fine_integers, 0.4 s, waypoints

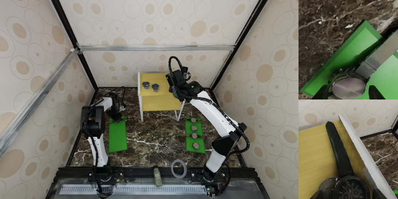R 422 -133 358, 81 -24 -54, -29 -96 -2, 58. L 376 310 29, -1 0 -100, -61 -79 1, 50. Camera -119 53 876, 64 0 -77, 0 -100 1
42218,-13268,35797,26178,-4087,14453,5812,37610,31041,2939,29670,-10149,-73,4994

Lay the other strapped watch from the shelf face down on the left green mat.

42587,-13140,35130,26238,-3939,14367,5884,37621,31060,2947,29673,-10130,-63,4950
